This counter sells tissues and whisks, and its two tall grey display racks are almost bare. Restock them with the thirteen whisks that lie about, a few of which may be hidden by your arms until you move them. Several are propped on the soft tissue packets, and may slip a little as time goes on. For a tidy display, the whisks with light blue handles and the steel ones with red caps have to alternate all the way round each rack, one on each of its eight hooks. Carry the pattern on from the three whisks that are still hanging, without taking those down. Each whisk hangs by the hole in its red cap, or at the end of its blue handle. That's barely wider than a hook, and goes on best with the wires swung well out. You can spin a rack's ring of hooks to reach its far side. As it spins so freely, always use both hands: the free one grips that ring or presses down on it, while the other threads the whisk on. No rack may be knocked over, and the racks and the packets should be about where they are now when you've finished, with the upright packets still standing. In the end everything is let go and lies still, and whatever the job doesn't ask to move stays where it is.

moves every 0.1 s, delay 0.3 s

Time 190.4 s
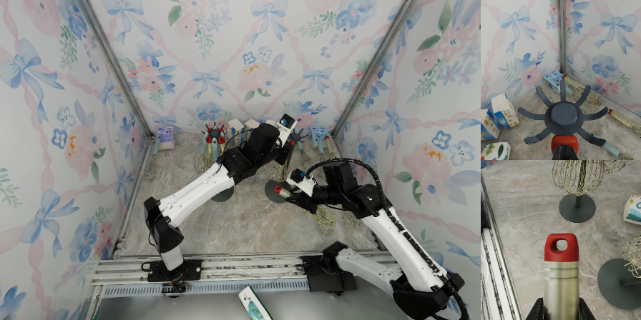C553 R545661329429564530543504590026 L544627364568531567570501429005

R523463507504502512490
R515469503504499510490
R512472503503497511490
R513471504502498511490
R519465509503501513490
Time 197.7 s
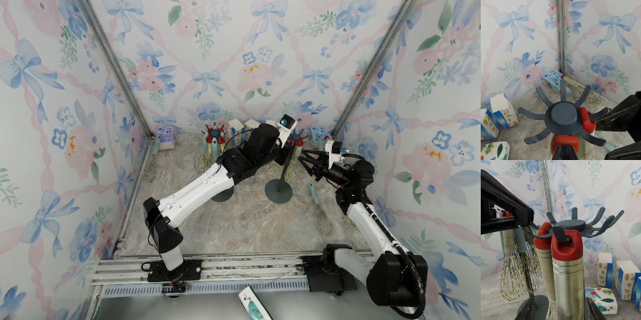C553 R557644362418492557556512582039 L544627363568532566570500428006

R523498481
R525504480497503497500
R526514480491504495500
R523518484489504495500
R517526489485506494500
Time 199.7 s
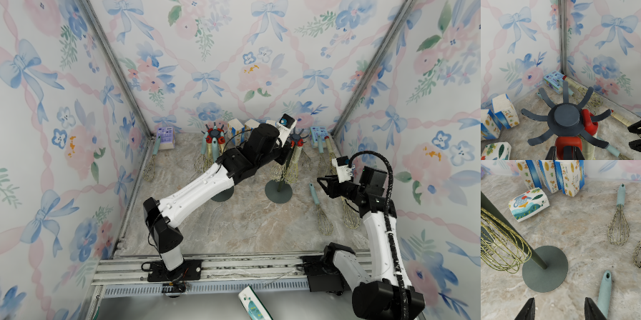C553 R584672353460555573592519536039 L544626364567531567571501429014

R525532496480517486500 L511501493500503500500
R525536496480517486500 L514502492500504500500
R519526496486513490500 L512501492500503500500
R515527497491509493500 L512500492500503499500
R510528497494506496500 L511498493500503499500
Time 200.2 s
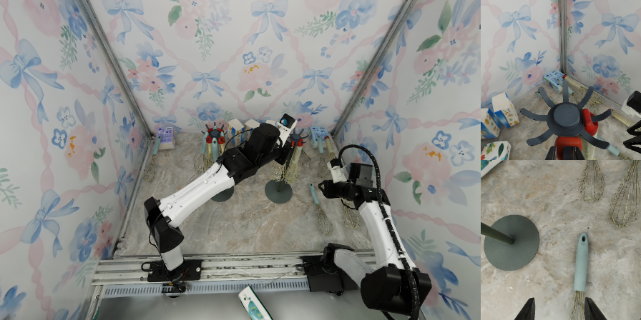C553 R592687353486580559599508514039 L544627364567532567571500429014

R506532499495504497500 L511498493501503499500
R504528502497503498500 L511498493501503499500
R504519504 L510499493501503499500
R503514505 L509498494501503499500
R502511505 L508498495
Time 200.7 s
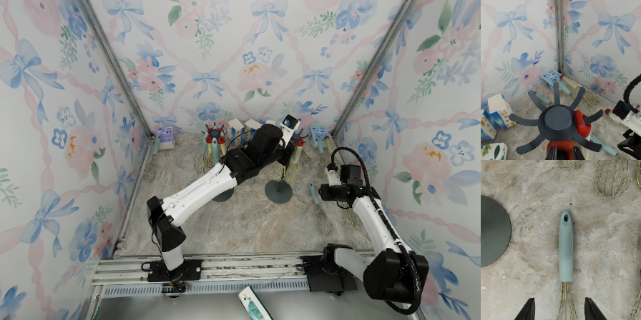C553 R595699352497587550600501504039 L546627363568532566570500428014

R502511504 L508498495
R501511503 L508498495
R501511502 L508497495
R501511501 L507497496
R501510501 L505497497
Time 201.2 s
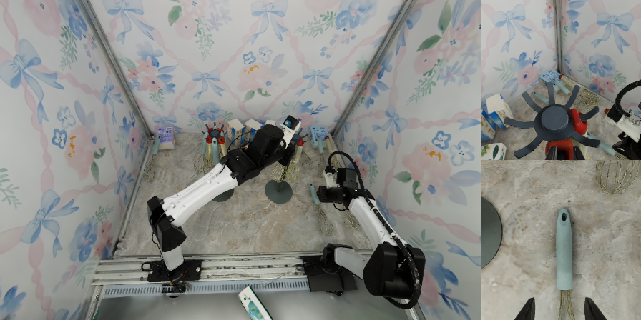C553 R596704353498586550600500503039 L547627362568532566569500428014

R501507500 L502497499
R500504500 L501497500
R500503499 L500498500
R500503499
R500503498
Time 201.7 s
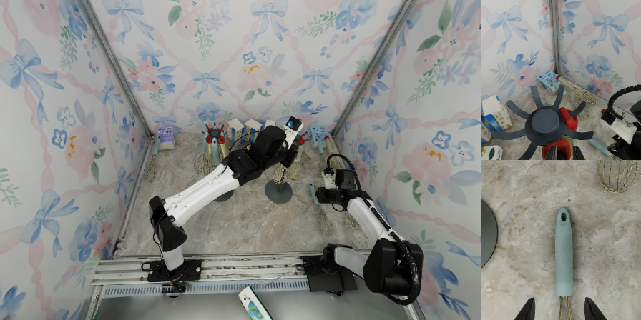C553 R596707354498586551600500503039 L549627361569531565568500427014

R500504498
R500503498
R500503498
R500502498
R500501498
hold
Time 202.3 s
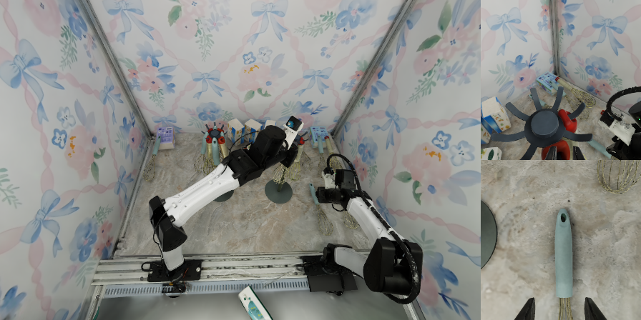C553 R596708354498586551600500502039 L549626361570530565568500427014

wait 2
R501511505496499499500 L495492497501500499500
R502522512494499499500 L491484494502500497500
R503530519493499499500 L487476492502500496500
R504527526497499499500 L484468489503500494500
R504520529501499499500 L484470490503500495500
R503513531504499499500 L487476492503500496500
R503503527506499499500 L490483495502499497500
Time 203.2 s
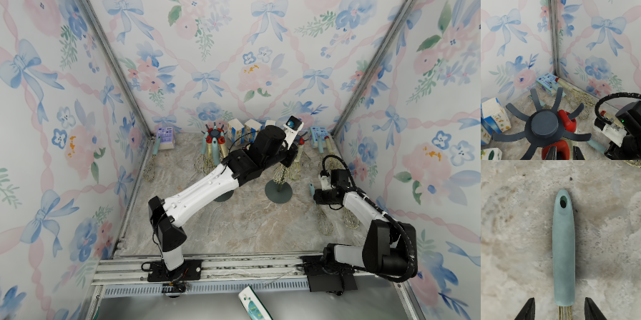C553 R596718354498592539600501502039 L548625361570530565568500426014

R502500524507499499500 L488490501501498498512
R502498521506499499500 L485492505500497499512
R501500518505499499500 L483493507500496499507
R501500515504499499500 L483493508500496499500
R500498514505499499500 L483494507500496499500
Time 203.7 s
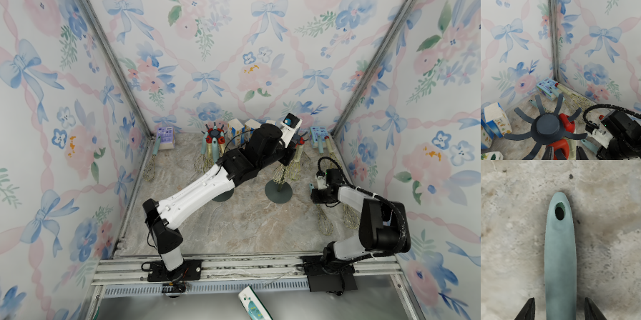C553 R597726359498593537600501502039 L546621359571527565567500426022

R500498513504499499500 L484495505500496499500
R500500512503499499500 L483496506500496500500
R500502510 L483496506500496500500
R500502510 L483496507500496500500
R500500510503499499500 L484496505500496500500
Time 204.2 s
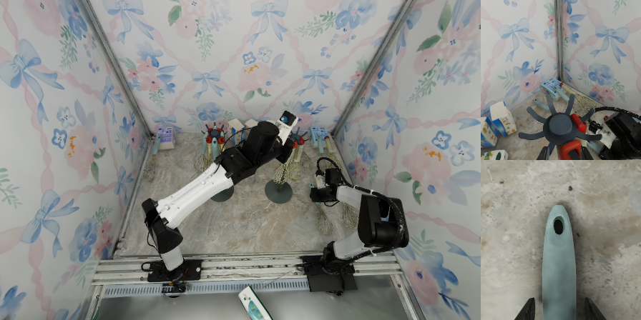C553 R597728361498592539600501503039 L544621362569527567569500428026

R501498509503500499500 L486496503
R501498508503500500500 L488496501
R500498507 L488496500
R500498506 L488496500
R500498505 L488496500
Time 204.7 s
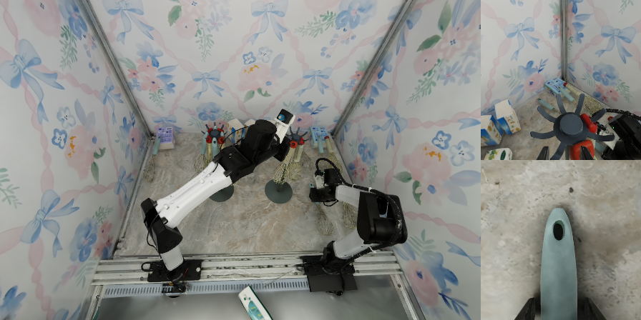C553 R597729362499592539600500503039 L542621364568527568571500429026

R500499504 L490496500
R500499504 L494498500
R500499503 L497502501
R500498502 L500505502
R500498502 L500505502
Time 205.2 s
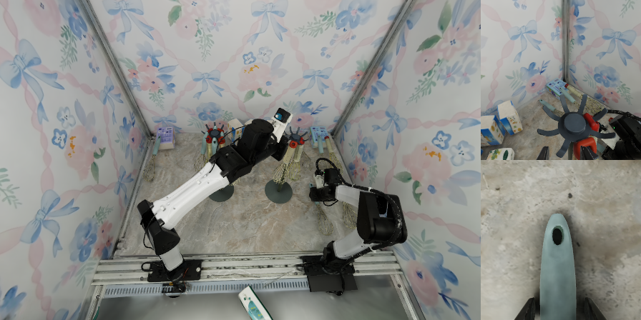C553 R597729363499592540600500503039 L540619364568525569571499430026

R500498502 L501504501
R500498502 L501503501
R500498502 L501502501
R500498502 L501502501
L502502501
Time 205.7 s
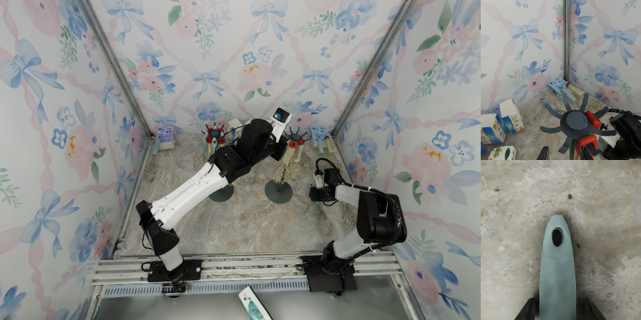C553 R597729363499592540600500503039 L539620364567526569572500431026

L502502501
L501502501
L502502501
L502502501
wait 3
R500500499500500500461 L501501501
R500500499500500500461
R500500499500500500476
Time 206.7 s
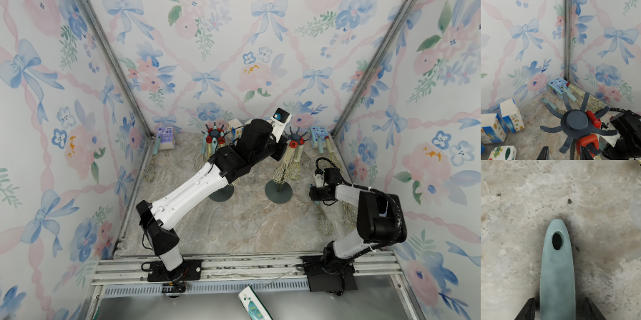C553 R597729364499591541600500503039 L539620364567526569572500431026

R500500499500500500476
R500500499500500500476
R500485497 L502503502
R500470495 L504508504499500501500
R500471496 L504507503
